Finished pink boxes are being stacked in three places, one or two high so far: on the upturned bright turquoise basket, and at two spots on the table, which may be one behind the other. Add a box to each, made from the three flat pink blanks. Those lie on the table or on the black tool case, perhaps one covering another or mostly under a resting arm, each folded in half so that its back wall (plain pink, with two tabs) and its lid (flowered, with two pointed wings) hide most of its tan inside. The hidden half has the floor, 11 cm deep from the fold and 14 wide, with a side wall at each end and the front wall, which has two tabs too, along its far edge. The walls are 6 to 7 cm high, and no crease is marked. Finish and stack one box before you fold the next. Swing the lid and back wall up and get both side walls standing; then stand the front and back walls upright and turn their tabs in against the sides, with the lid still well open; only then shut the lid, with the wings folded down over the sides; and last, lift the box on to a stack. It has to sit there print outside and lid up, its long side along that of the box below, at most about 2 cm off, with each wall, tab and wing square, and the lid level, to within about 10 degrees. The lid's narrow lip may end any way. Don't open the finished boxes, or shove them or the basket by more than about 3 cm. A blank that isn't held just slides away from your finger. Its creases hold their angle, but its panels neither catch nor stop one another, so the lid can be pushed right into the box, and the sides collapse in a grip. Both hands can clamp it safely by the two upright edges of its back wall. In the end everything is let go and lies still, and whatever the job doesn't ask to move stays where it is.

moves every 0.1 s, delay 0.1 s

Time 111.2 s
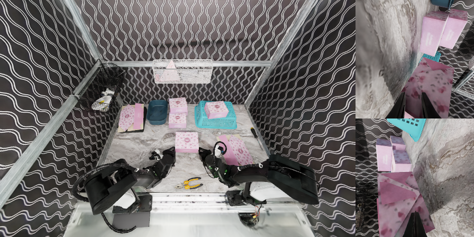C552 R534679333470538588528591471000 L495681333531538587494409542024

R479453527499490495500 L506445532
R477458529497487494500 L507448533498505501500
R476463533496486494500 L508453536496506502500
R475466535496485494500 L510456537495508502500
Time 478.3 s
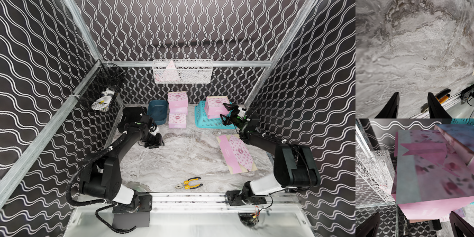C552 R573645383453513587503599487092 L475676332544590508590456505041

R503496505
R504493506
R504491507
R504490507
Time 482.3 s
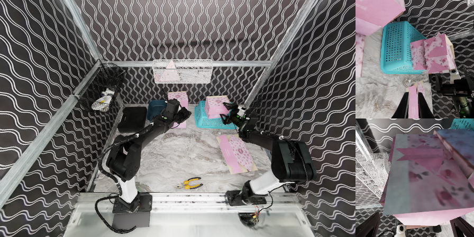C552 R574646387453512588503599488092 L523648377567544560557418496014

R500509497 L532465539516491487500
R500508498 L526472529513493489500
R500508498 L525472528514493489494
R500508498 L525470531514492488494
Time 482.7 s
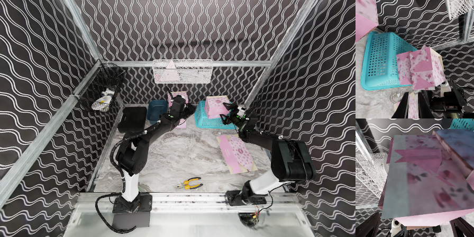C552 R574647387453512588503599488092 L531643384567534566551414492012

R500508499 L529466536516491487500
R500507499 L524472527513493489500
R500505500 L521476522512494490495
R501503500 L517476521512494490495
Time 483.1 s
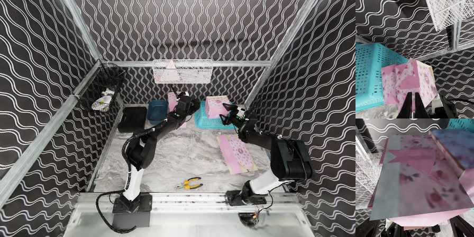C552 R574648387453512587503599488092 L539639392566522572545412486003

R500502500 L517475523512494490500
R500502500 L517479519511494491500
R501502500 L515482515509495492500
R501502500 L513484512508496493500
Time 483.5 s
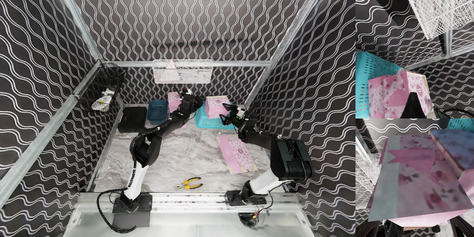C552 R574648387453512587503599488092 L543635398563513576540410482000

L510485511507496493500
L509485510507497493500
L507488507506497494500
R500501501 L508492503505498495500
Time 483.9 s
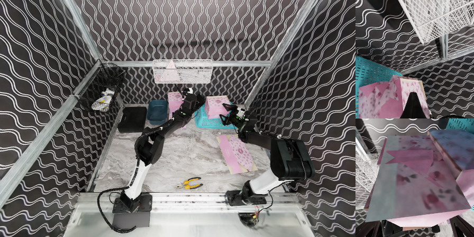C552 R574649387453512587503599488092 L546633401562508578537410480000

R500500502 L509495500505499496500
R500500502 L508495500504499496500
R501499503 L507496501504499497500
R501498503 L505498502503499497500
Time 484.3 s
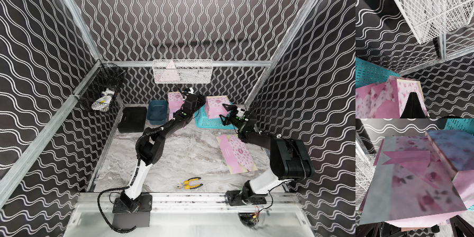C552 R574650387453513587503599487092 L547632400562506578536409479000

R501497503 L504498502503499497500
R500495503 L504497502503499497500
R500494502 L504497502503499497500
R500494502 L504498502503499498500
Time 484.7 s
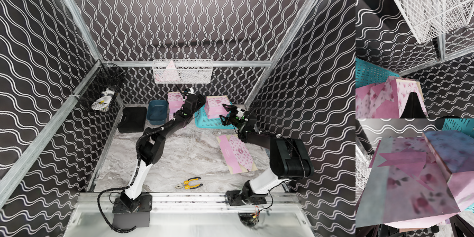C552 R574650387453514587503599486092 L547632401562506579536409478000

R500494502 L503497501503499498500
R500494502 L502494500
R500494502 L500492500
R500495502 L499494500
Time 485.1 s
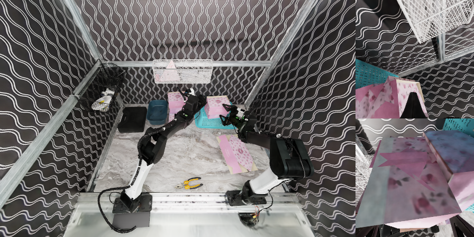C552 R574650387453513587503599487092 L548633401561503579535409477000

R500496501 L499497500
hold
hold
hold
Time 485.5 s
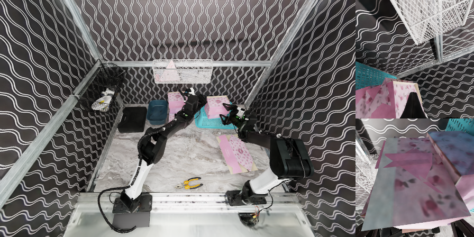C552 R574649388453512587503599488092 L548632401561502579534409476000

R500500500500500500495
R500500500500500500495
R500500500500500500495
R500500500500500500495
R500500500500500500495
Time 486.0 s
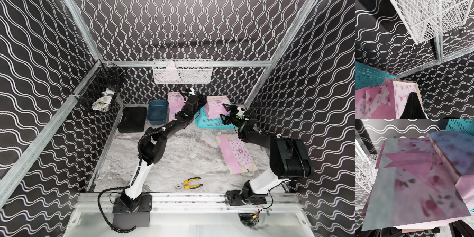C552 R574649388453512587503599488086 L548632401561502579534409476000

R500500500500500500495
hold
hold
hold
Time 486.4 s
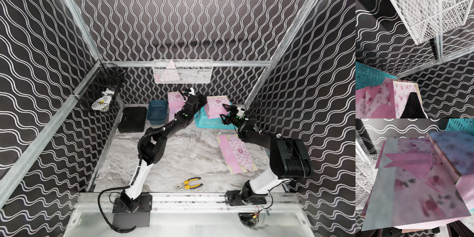C552 R574649388453512587503599488081 L548632401561502579534409476000

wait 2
R500500500500500500495
R500500500500500500495
R500500500500500500495
R500500500500500500495
